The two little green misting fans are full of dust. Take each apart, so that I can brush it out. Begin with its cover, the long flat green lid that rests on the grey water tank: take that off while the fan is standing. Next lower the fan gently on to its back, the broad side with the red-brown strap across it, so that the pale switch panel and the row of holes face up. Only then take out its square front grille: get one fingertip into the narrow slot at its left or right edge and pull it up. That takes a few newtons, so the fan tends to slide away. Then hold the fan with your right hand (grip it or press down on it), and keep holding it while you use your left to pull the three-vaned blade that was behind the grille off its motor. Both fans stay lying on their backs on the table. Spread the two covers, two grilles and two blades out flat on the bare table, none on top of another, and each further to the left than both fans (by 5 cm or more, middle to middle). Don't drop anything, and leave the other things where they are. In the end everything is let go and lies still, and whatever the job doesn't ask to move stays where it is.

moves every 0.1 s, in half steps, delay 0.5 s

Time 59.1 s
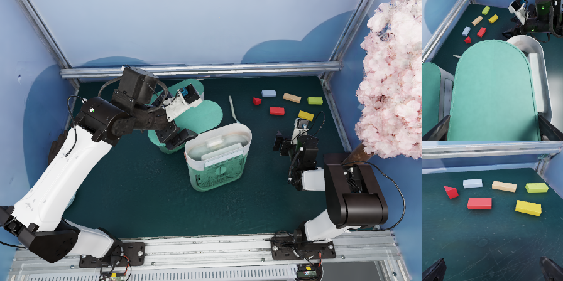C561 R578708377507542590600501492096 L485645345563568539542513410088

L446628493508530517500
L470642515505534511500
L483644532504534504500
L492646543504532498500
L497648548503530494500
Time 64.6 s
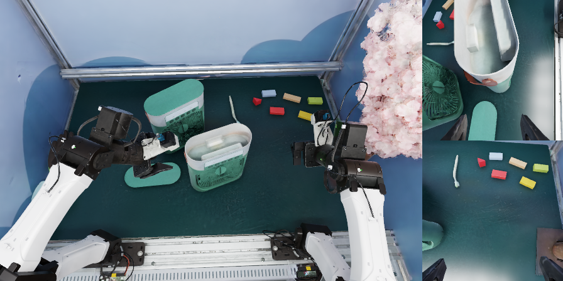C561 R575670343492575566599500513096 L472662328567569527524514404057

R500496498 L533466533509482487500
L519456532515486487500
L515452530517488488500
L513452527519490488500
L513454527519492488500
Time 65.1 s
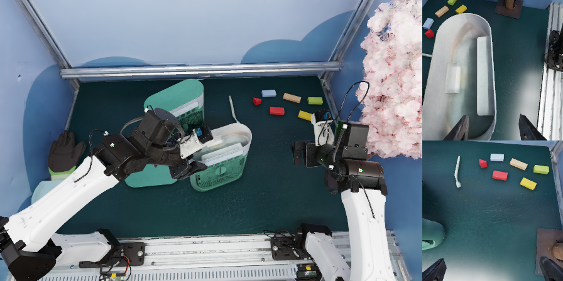C561 R575669343491574567599500514096 L494662326567570524533501405054

L513454527519492488500
L512458523515494489500
L509468515511496491500
L503482508507498495500
L500496502
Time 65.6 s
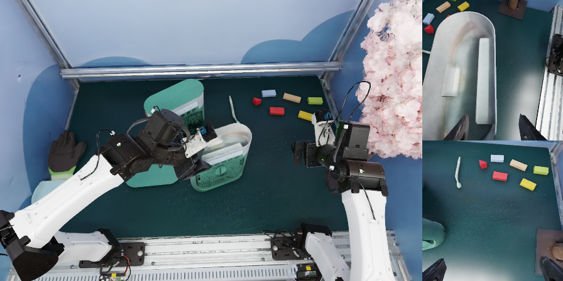C561 R575668343491574567599500514096 L496663327567570526537500407054

hold
L498502496
L498504496
L498504496
L496504496
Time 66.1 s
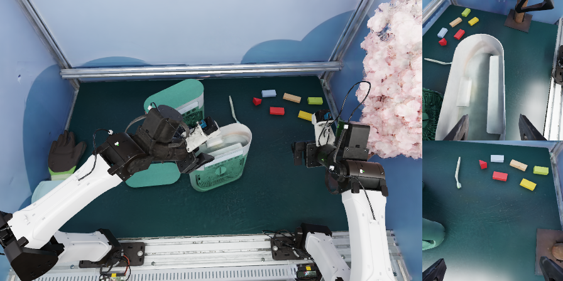C561 R575668343491574567599500514096 L498657330569564533540505408054

L498504496
L498506498
L498508498
L498508498
L500508498
L500506498
L500504498
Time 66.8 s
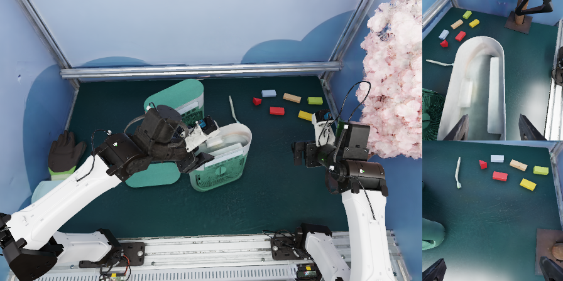C561 R575668343491574567599500514096 L498657330570563534540505408054

hold
hold
L504508500498500504500
L508512501495502506500
L516526504493502507500
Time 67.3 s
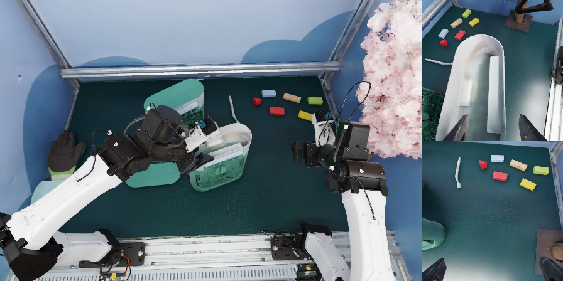C561 R575668343491574567599500514096 L498657330569564534540505408054

L523536508491502511500
L527544509489502513500
L525546511489502513500
L519540512491500511500
L515534512493500509500
L513522509495500508500
L511516509495500506500
L507506507
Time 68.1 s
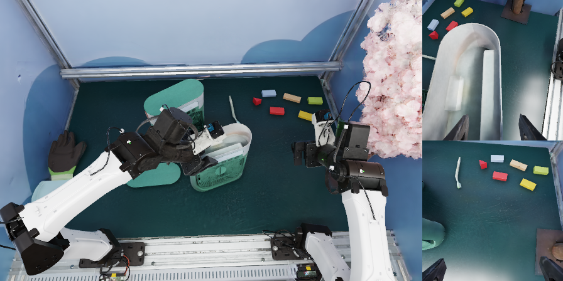C561 R575668343491574567599500514096 L501664330566570528537502407054

L505498507
L505492507
L505492507
L505492507
L503496506
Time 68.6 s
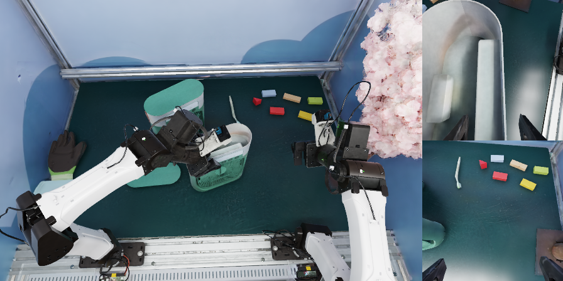C561 R575668343491574567599500514096 L503672330562575523537499407054

hold
hold
hold
hold
hold
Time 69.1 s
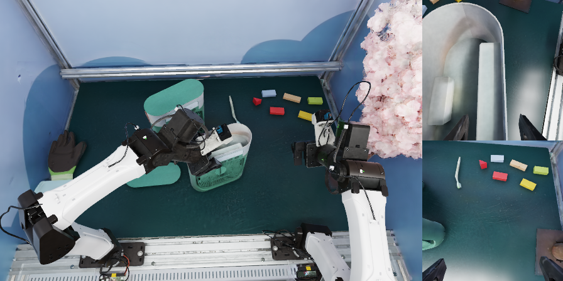C561 R575668343491574567599500514096 L503671331562575524537499407054

hold
L500500502502500500460
L500498502502500498460
L504492502502500496465
L508486503503500494476
L511472507505498490476
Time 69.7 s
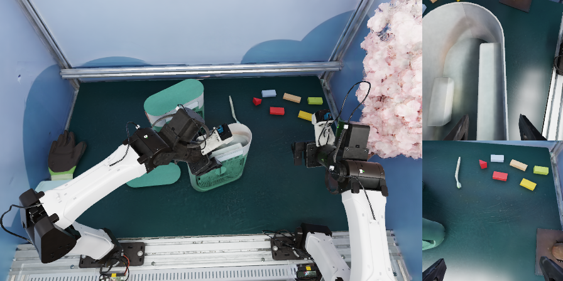C561 R575669343491574567599500514096 L504671331562575523537499407054

L515456512507494487476
L520438520506486482490
L526422527506478477490
L537410536505466472490
L550400543505458468490
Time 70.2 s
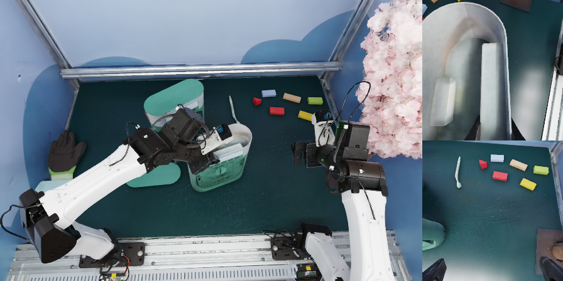C561 R575669343491574567599500514096 L504671331562575524537499407025

L563392550504450464490
L571388555504444460490
L569392557504438458490
L563398554504434458490
L555406552504432456490
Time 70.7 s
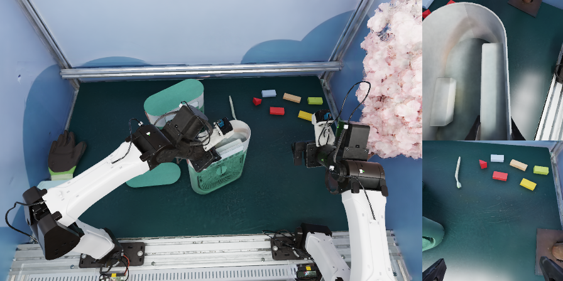C561 R575669343491574567599500514096 L504670333559576526546494411025

L549408549504430456490
L542412546504430456490
L538412544506428454490
L532414539508428455490
L527416535510426455490
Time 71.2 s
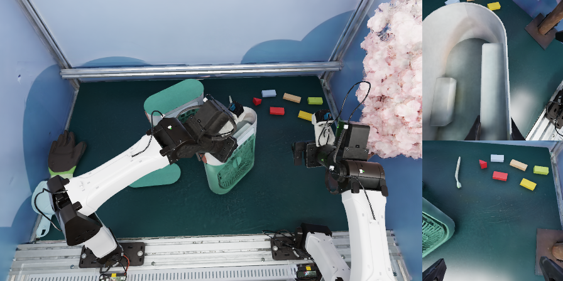C561 R575669343491574567599500514096 L516664339553575539573483434025

L523418530513426453490
L517420528515424451490
L514422521517424449490
L510424519519422450490
L515420514522426444490
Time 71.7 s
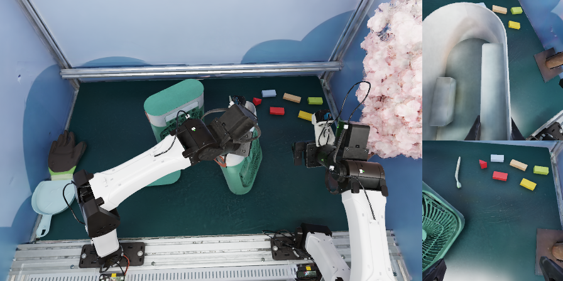C561 R575669343491574567599500514096 L523663342544574552589473464025

L517416510524428438490
L520414504527436430490
L520410500532442425490
L506422497531454427490
L490434495531462429490
